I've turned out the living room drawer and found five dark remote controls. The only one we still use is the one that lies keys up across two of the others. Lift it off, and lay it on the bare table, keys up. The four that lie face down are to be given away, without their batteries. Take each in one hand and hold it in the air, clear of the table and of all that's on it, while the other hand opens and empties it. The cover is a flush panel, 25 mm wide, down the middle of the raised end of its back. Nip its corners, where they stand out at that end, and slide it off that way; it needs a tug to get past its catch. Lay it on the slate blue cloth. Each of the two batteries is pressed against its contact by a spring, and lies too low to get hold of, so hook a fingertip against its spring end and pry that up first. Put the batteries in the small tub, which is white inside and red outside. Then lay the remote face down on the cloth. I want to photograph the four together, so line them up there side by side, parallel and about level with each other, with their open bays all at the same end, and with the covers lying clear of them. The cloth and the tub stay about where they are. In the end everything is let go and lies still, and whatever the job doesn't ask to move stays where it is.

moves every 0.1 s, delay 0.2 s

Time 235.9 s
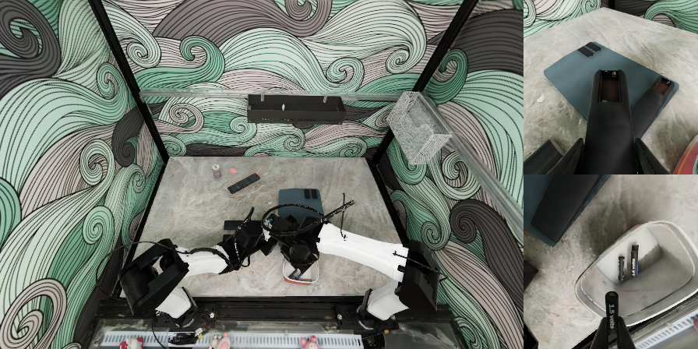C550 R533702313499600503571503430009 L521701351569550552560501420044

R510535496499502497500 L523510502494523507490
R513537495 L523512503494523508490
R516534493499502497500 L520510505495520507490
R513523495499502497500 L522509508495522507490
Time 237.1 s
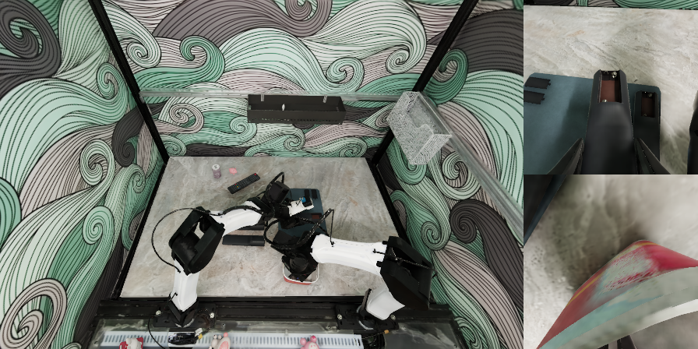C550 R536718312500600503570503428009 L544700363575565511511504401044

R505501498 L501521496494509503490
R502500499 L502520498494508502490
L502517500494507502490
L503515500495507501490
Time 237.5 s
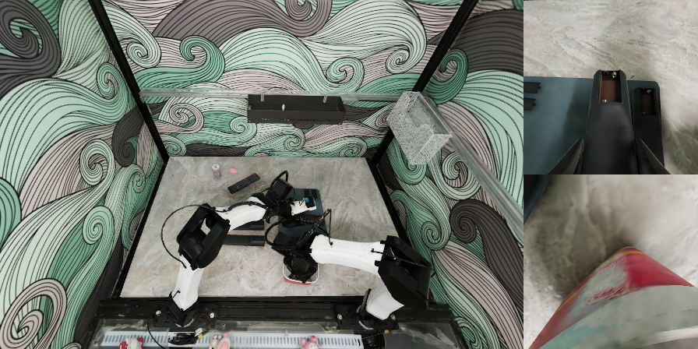C550 R538719311503600502569499428009 L546703363573568505503503400044

L502514500495507501490
L500513499495505500490
L499512498494504500490
L498510497494503500490
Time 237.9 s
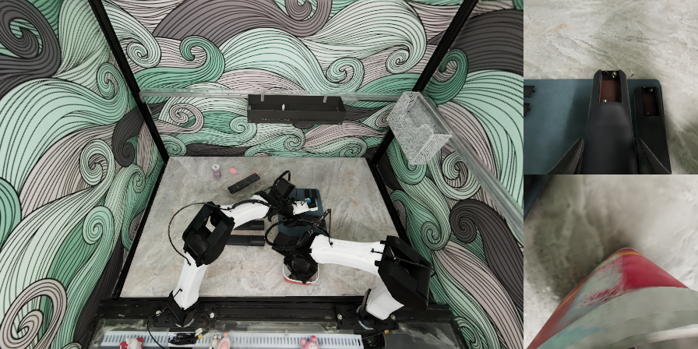C550 R538719311503600501569499428009 L547705364572569502499504400044

L498510498494503500490
L498509498494503500490
L498509498494503499490
L498509498495502500490
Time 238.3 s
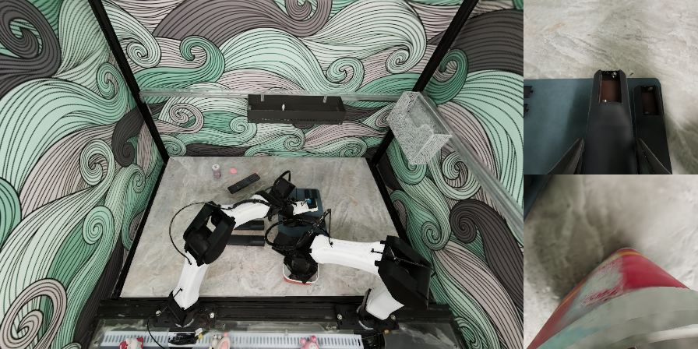C550 R538719311503600501569499428009 L547705364572569501498503400044

L499506497497501500490
L500502497
L501499498
L501499499
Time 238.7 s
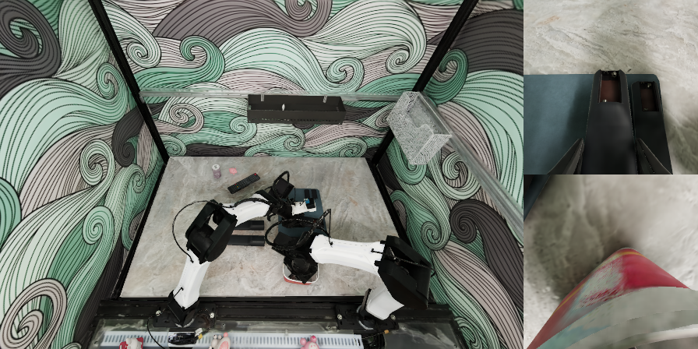C550 R538719311503600501569499428009 L546708364572569497497499400044

hold
hold
R500500500500500501514 L501499500500500500508
R500500500500500501509
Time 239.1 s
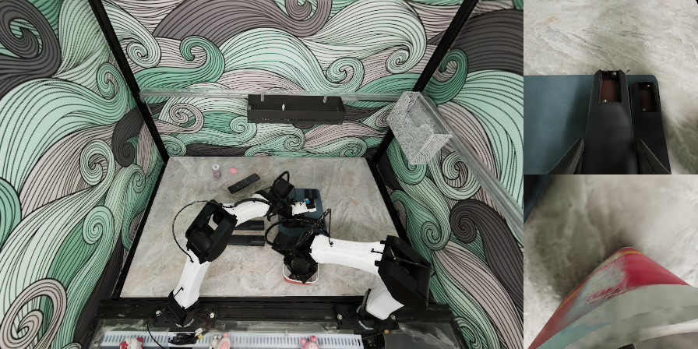C550 R538719311503600502569499428009 L546708364572569497497499400044

R500500500500500501505
hold
hold
hold
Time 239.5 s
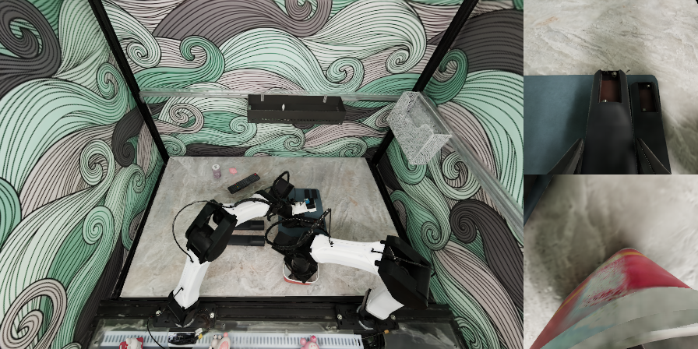C550 R538719311503600502569499427018 L546708364572569497497499400044

hold
R500488499 L499507501
R500475498 L497515500
R500461498 L498521501
R499451499 L499526500
R502453497 L499528500
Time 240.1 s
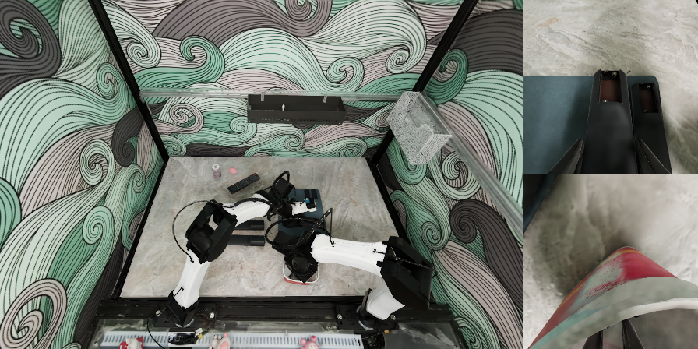C550 R537714312502600502569500427018 L547708364573568497497499400045

R506470494498499497500 L498522499
R513477491497499496500 L498519499
R516480489497500496500 L498517499
R514477490 L497519499
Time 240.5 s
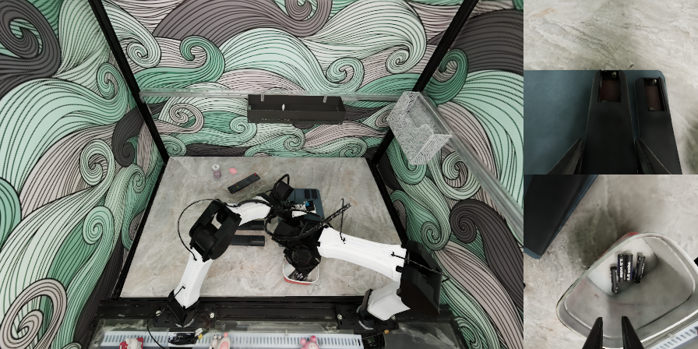C550 R537703312501600503569501427018 L547713364572569497497499400045

R511476492 L497520498
R509481493 L496519497
R507488495 L496518498
R504492496 L496518497
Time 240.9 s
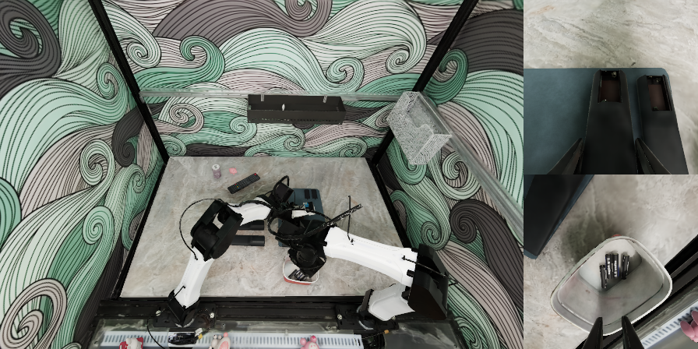C550 R540698310502600502569500427018 L547716364573569497497499400045

R502494497 L495519497
R501494498 L495520497
R500494498 L495520497
R500494498 L494518497
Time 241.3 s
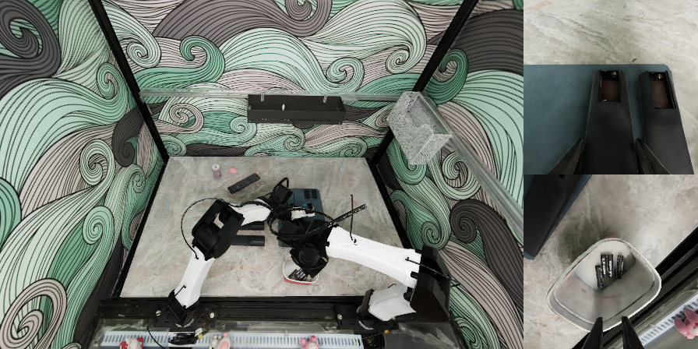C550 R541697309503600502569499427018 L547719364573568497497499400045

R500495499 L494517496
R500497499 L493517496
L493517496
L493517496
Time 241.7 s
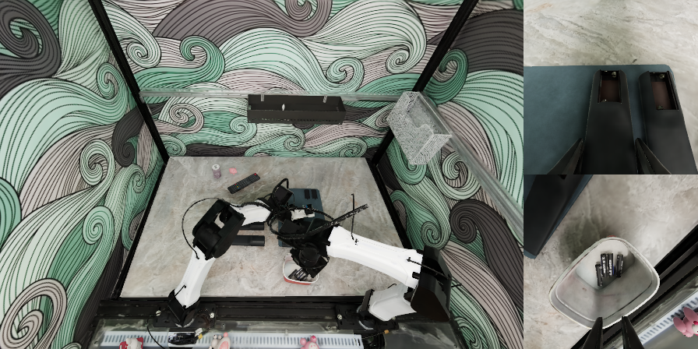C550 R541696309503600502569499427018 L548719364574567497496500400045

L492517496499500503500
L492516496498500503500
L492515497498499504500
L493513497498499504500
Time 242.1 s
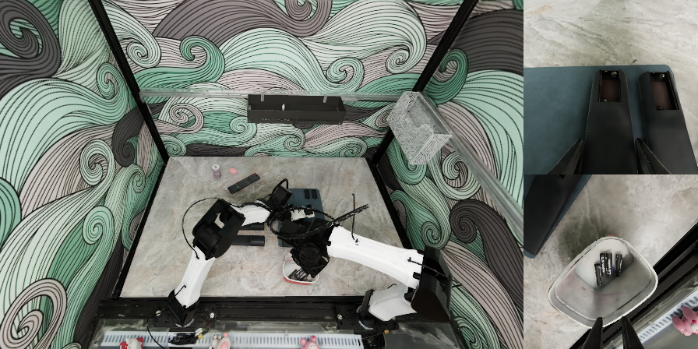C550 R541696309503600501569499427018 L548719364575566498496501400045

L494511497498499504500
L496505499499499503500
L497501500
hold
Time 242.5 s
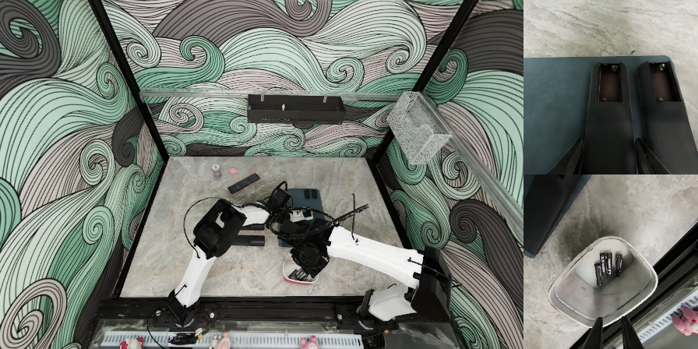C550 R541696309503600501569499427018 L546723363573568496496499400045

L500498502
L501497502
L501496502
L501496502
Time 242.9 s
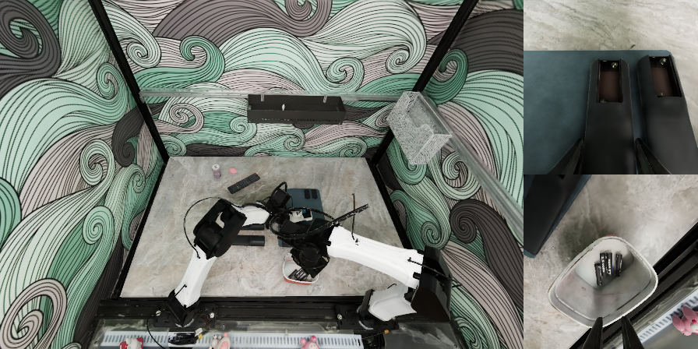C550 R541696309503600501569499427018 L546724363572569496496498400045

L501496502
L501496502
L501496502
L501497502
L501496502501500499514
L501496502501500499508
L502496501
L503495501
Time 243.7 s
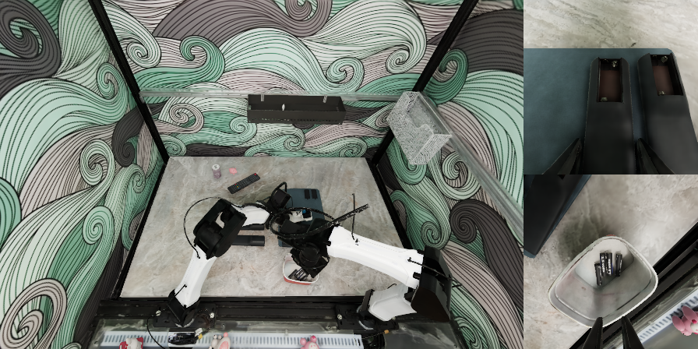C550 R541696309503600501569499427018 L545724363571570496497498400056

L503495501
L503495501
L503495501
L504493502
L505490503
L505487504
L506484505
L505481503
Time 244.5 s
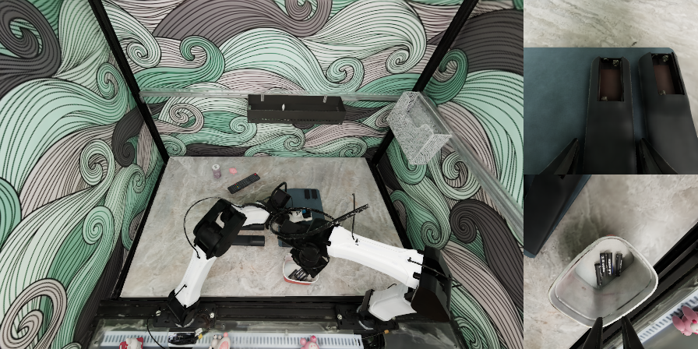C550 R541696309503600501569499427018 L545724363572570497497499400053

L503479502
L502476500
L502470500
L502461500
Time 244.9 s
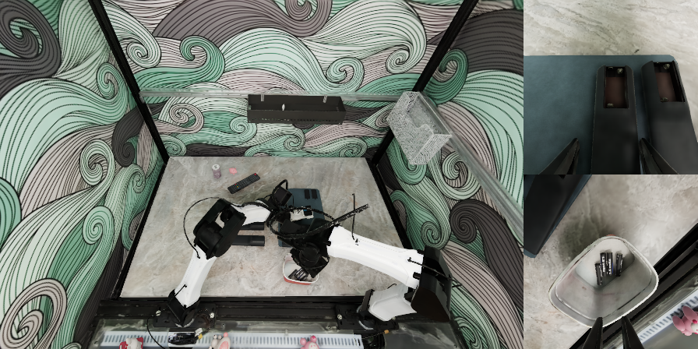C550 R541696309503600501569499427018 L546722364571570497497499400053

L502454500
L497451500
L490452500501500497500
L475465499500500496500
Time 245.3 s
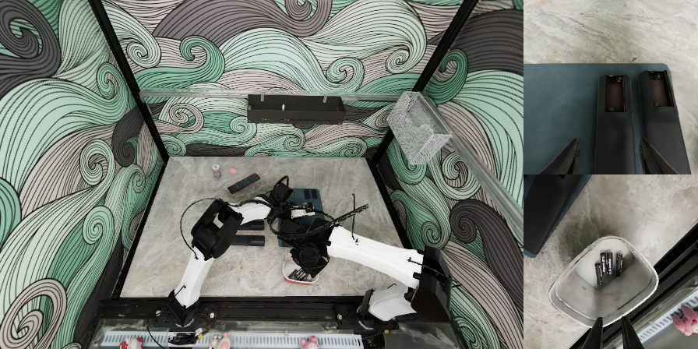C550 R541696309503600501569499427018 L547713365572570497497499400053

L464477499499501495500
L457490496499502495500
L457497494499503494500
L460497493500504493500
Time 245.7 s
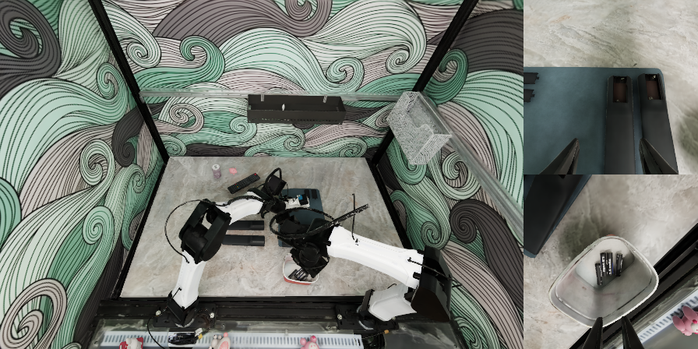C550 R541696309503600501569499427018 L536706367574568500501499400053

L462493494502504491500
L463489496503504490500
L462489496504504490500
L463490496504505490500
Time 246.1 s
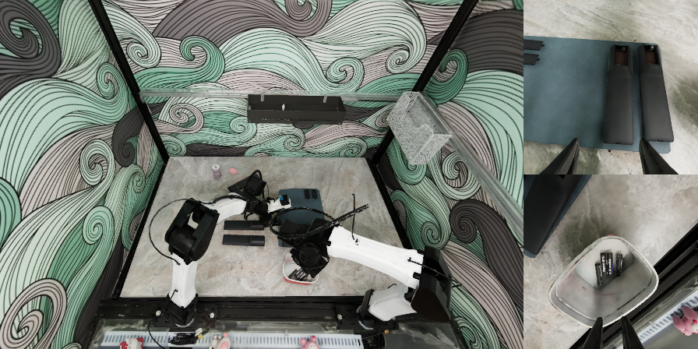C550 R541696309503600501569499427018 L521710367576565499503496400053

L463492495503505490500
L462494494503506491500
L462495491502506491500
L461496489501506491500
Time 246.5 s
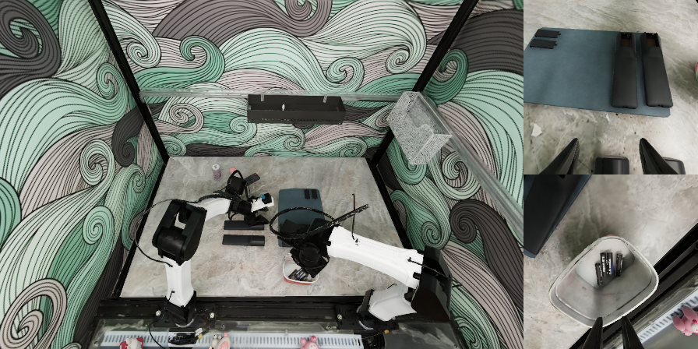C550 R541696309503600501569499427018 L506710370580560502504498400053

L464496487500506491500
L470496486499506492500
L477497485498506493500
L489498483497506494500
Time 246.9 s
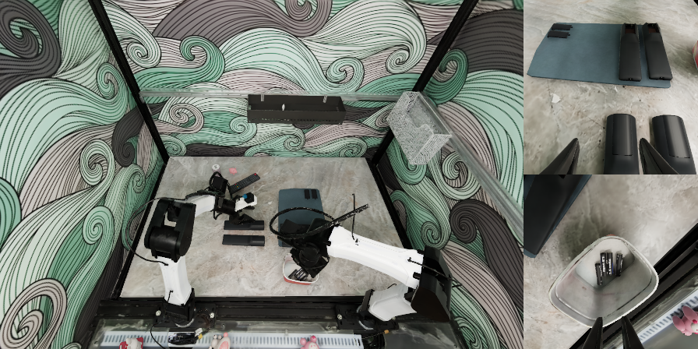C550 R541696309503600501569499427018 L492710372583556504504501400053

L493502485497505494500
L496506487496504494500
L495509488496503494500
L495512488494503494500
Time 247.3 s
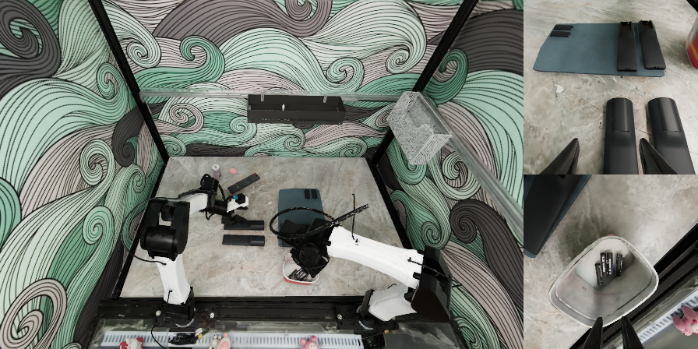C550 R541696309503600501569499427018 L488710371584554504502504400053

L496513487494503495500
L497512487494503495500
L498510487494503495500
L498510487493502494500
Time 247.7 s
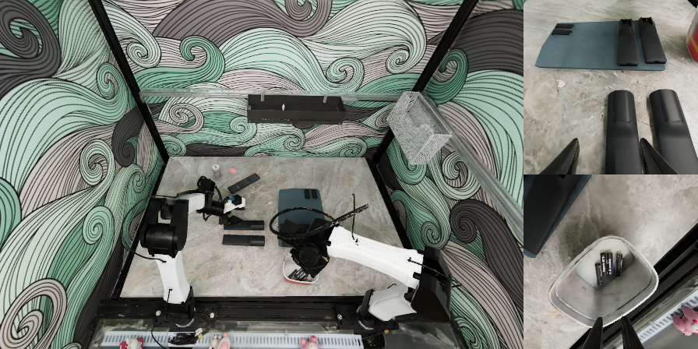C550 R541696309503600501569499427018 L485712371585553504501505400053

L499509487493502495500
L501506487493502495500
L503504486493502495500
L504504486493502495500
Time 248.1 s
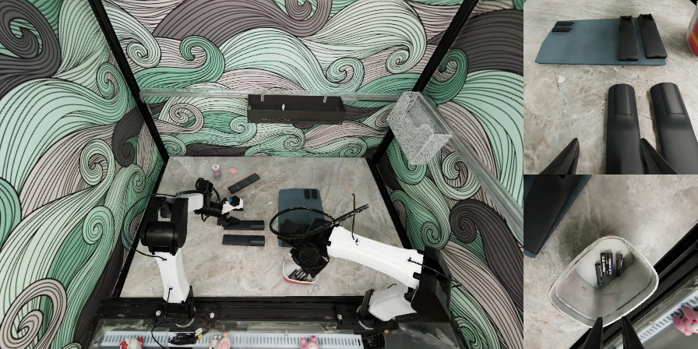C550 R541696309503600501569499427018 L483714372585552504501505400053

L504504486493502496500
L504504486493502496500
L503504489493501497500
L502502492495501497500
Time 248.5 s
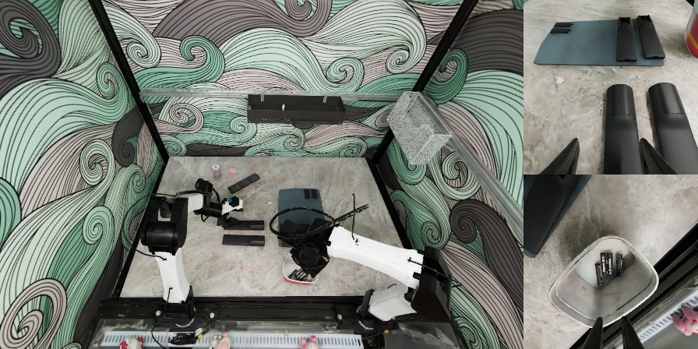C550 R541696309503600501569499427018 L484714370586551502500503400053

L502501496497501498500
L501500498
hold
hold
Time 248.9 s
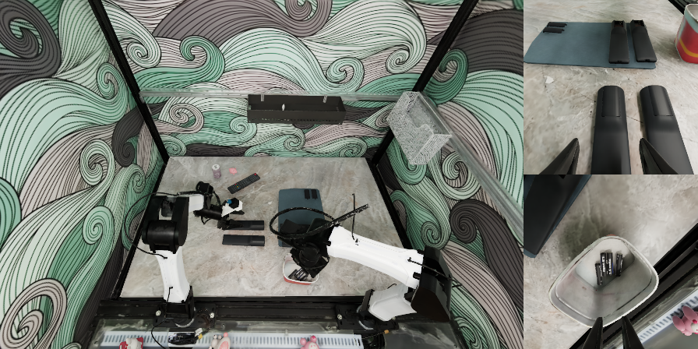C550 R541696309503600501569499427018 L484715368587548499499498400053

hold
L500499502
L500499502
L500499502
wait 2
L500499502
L500508501501500501505
L501516500501500501505
L501520500
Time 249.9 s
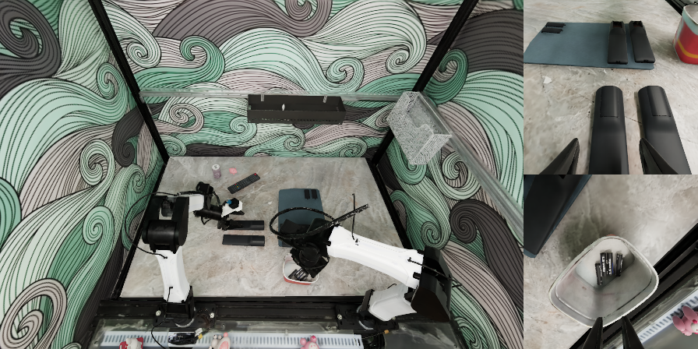C550 R541696309503600501569499427018 L484715368588548498499498400054

L500521499
L500519498
L500517498
L500515497
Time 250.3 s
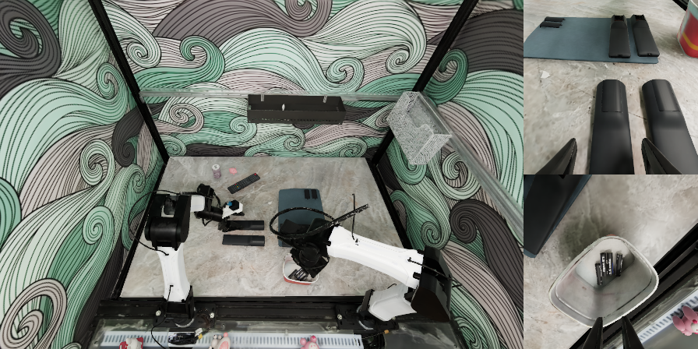C550 R541696309503600501569499427018 L484720368588548499499499400057

L500515497
L500514497
L500514497
L499512496
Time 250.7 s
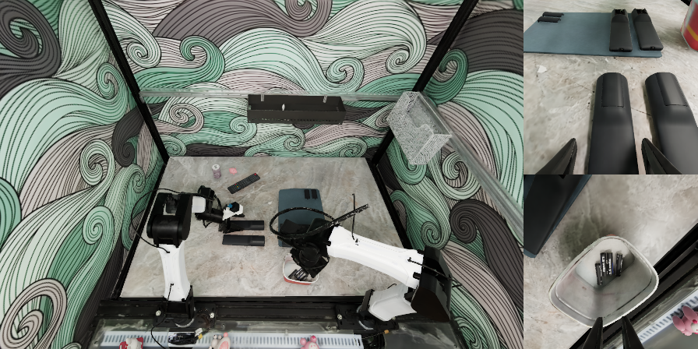C550 R541696309503600501569499427018 L484723369588548499499500400057

L499509496
L500507496
L500506496
L500506496
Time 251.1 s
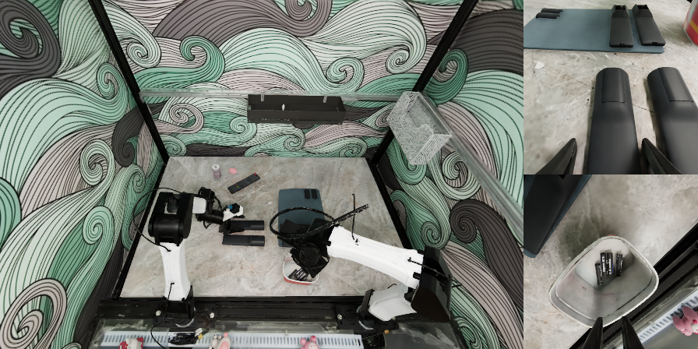C550 R541696309503600501569499427018 L484725369588548499499500400057

L499506495
L499505496
L499504498
L499504498
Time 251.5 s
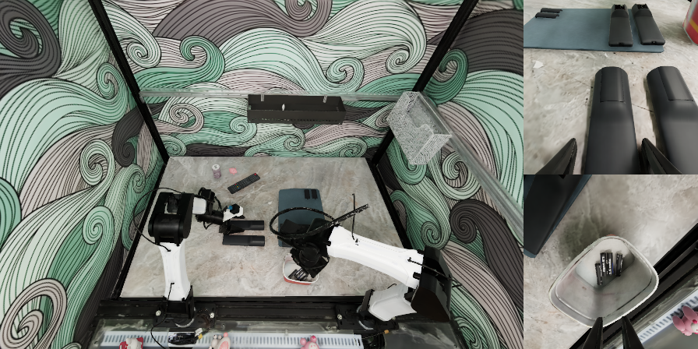C550 R541696309503600501569499427018 L484725368588548499499500400057

L499504498
L499504498
L499504498
L499504498
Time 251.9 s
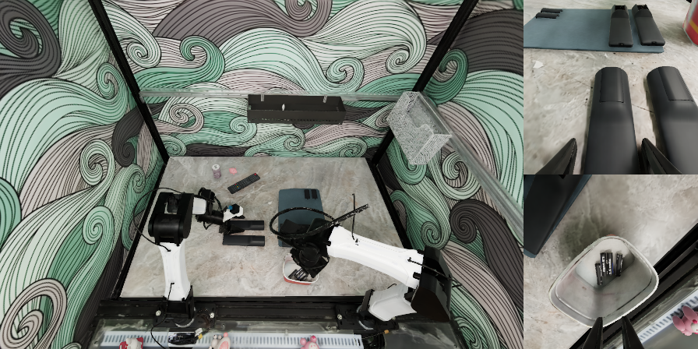C550 R541696309503600501569499427018 L484725368588548499500499400057

L499504498
L499503499
L498504499
L499503499
L499504499
L500505498
L499505499
L499505499
L499505499
L499505499
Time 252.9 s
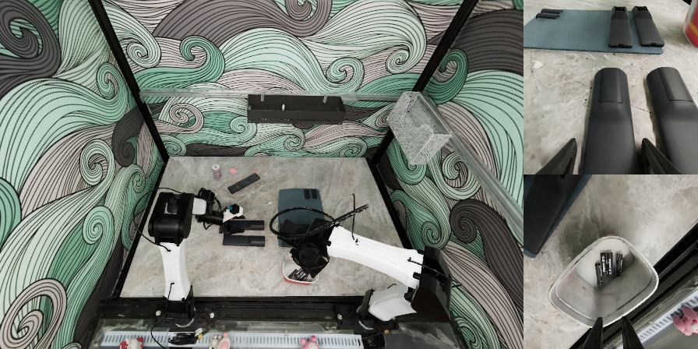C550 R541696309503600501569499427018 L484725368588547499500499400057

L499505499
L499505499
L499505499
L499505499
L499505499
L499505499
L499505499
L499505499
L499505499
L499505499500501502460
L499505499500501502460
L500503500500501502460
L500503499499501501460
L500503500499501501460
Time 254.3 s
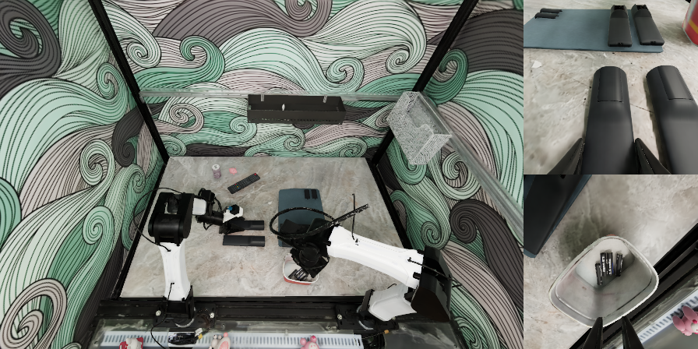C550 R541696309503600501569499427018 L484726368588547499499500400044

L500503500
L500503500
L499503500
L499503500
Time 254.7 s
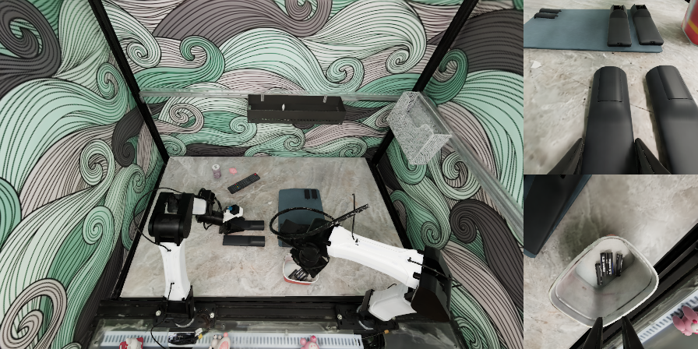C550 R541696309503600501569499427018 L484726368588547499499500400044

L500503500
L500503501
L500503501
L499503500
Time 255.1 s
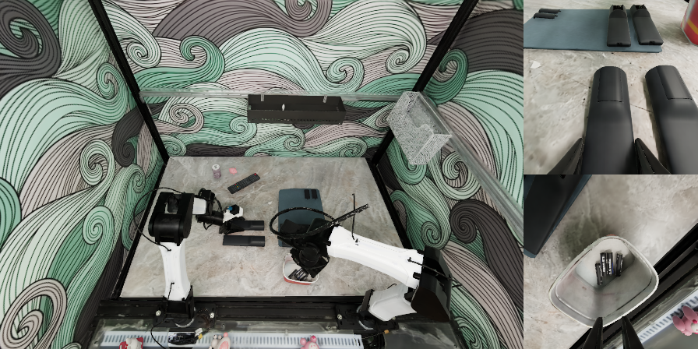C550 R541696309503600501569499427018 L484726368588547499499500400044

L499503500
L500503500
L500503500
L499503501
L499503500
R500500500500500500531 L499496500
R500500500500500500531 L499489500
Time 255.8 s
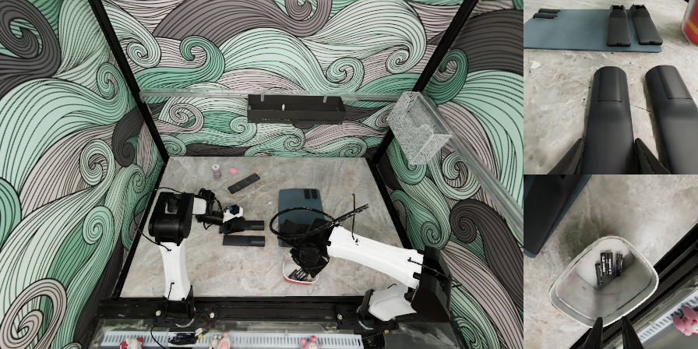C550 R541696309503600501569499427018 L484726368588547498498500400044

R500500500500500500517 L500479501
L500470501
L500457502
L500446504
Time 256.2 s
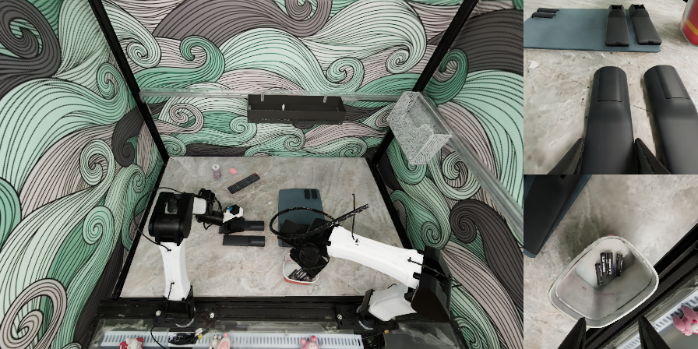C550 R541696309503600501569499427048 L484725367588548497498498400044

R500491506501499499500 L502435507504499498490
R500482512502499498500 L504429508505499496490
R500483526503498496500 L510434502505494495490
R503490537504498494500 L515442496504489494490
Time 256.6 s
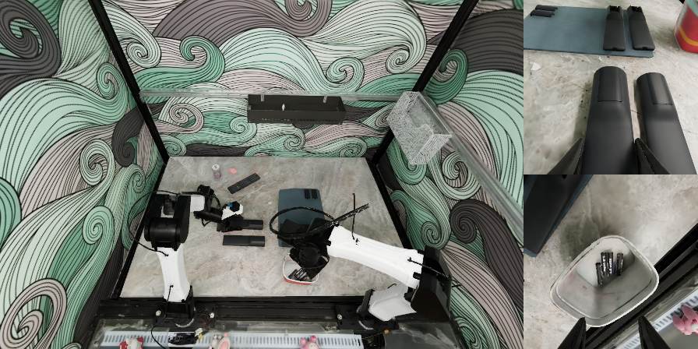C550 R539694310502600502569500428048 L483716367585553497498496400044

R507498539503498492500 L518450492503486494490
R507500540503497492500 L522460493503484493490
R505499542504496493500 L523467498505482493490
R504499543505495493500 L524471499506481492490
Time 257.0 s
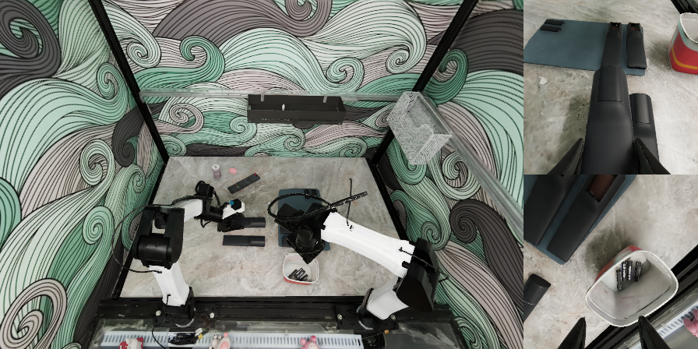C550 R539691322506600505569500428048 L486708361584554504508495400044

R504500544505495493500 L525471501508480492490
R504500545505495493500 L525468505510479492490
R504499544504496493500 L525466507511480491490
R504499545504496493500 L525465507512479491490
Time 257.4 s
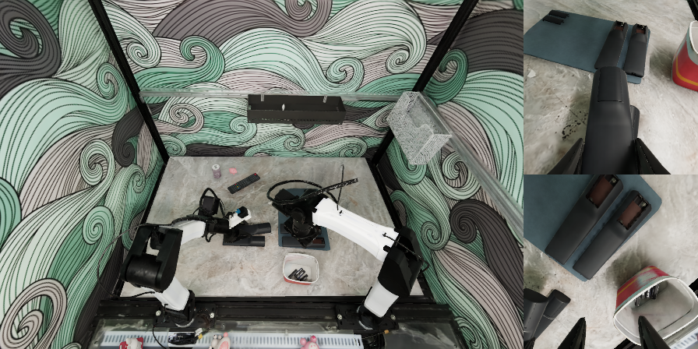C550 R538691336510599510571500430048 L492711352581557516525492403044

R504500545504496493500 L526464507512479490490
R505500543504496493500 L525464506513479490490
R506503543505496492500 L528463505513476489490
R506505542505496492500 L529462504514474488490
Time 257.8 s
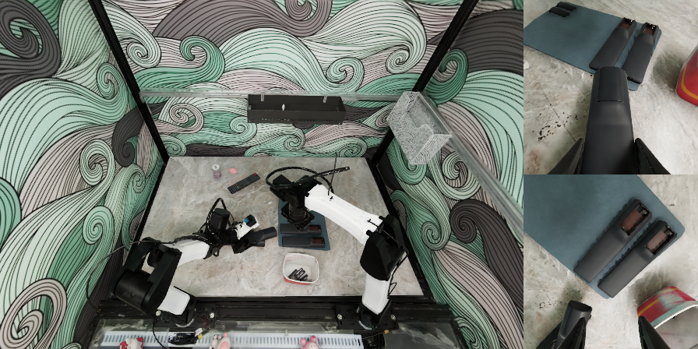C550 R537692351513598514573500431048 L498713346575559529540494408044

R505505531504497493500 L524459508513477487490
R501507513502498495500 L522457512513476485490
R496507498501499496500 L521455514513476484490
R493508492 L524457509513478484490
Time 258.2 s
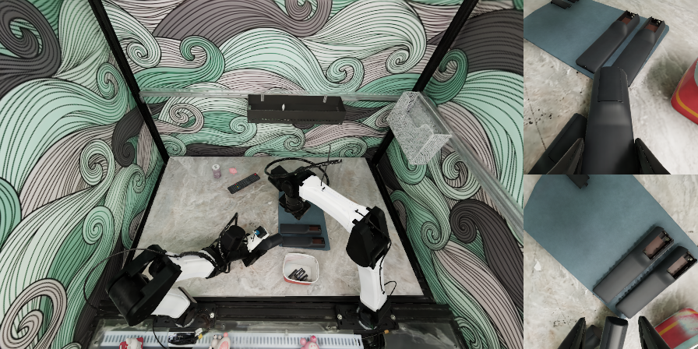C550 R538694361517597517575499433048 L504716340566561543555500416044

R493508492 L521459509511482484490
R493511491 L514460514509486484490
R494510494 L510462517508490484490
R495510494 L511462515508493484490
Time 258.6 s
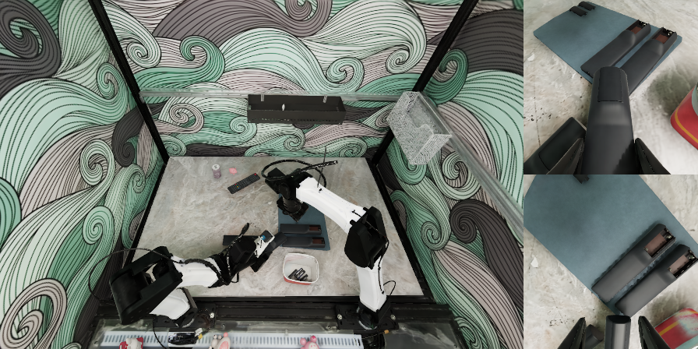C550 R535694359518597518576498435048 L508714337559559555565505424044

R495510495 L513462513507496484490
R495510495 L514463511507497484490
R495509495 L515463510507499484490
R495509496 L514465509507499485490
